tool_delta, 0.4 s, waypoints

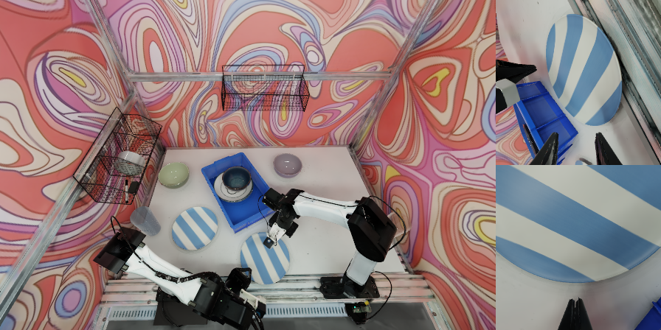R 126 837 322, -8 99 -9, -77 0 64, 0. L -10 795 161, 47 66 59, -43 75 -50, 34. Camera 890, -1 77 64, 100 1 0

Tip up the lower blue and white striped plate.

R499500506500500500500 L502499500500501499500
